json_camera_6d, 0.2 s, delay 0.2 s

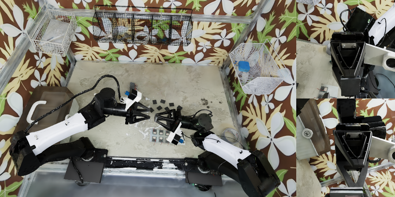R 44 86 714, -98 -17 -11, 20 -70 -68, 28. L -4 65 701, 98 15 11, -2 69 -72, 36. Camera 926, 2 -52 -85
{"right": {"position": [0.044, 0.086, 0.714], "rotation": [-0.040, 0.689, -0.724, 0.198, -0.705, -0.681], "gripper": 0.028}, "left": {"position": [-0.004, 0.065, 0.701], "rotation": [0.181, -0.709, -0.681, -0.023, 0.690, -0.724], "gripper": 0.036}}

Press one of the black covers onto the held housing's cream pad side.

{"right": {"position": [0.043, 0.086, 0.715], "rotation": [-0.041, 0.683, -0.729, 0.199, -0.709, -0.676], "gripper": 0.015}, "left": {"position": [-0.015, 0.070, 0.706], "rotation": [0.217, -0.710, -0.669, -0.030, 0.681, -0.732], "gripper": 0.037}}
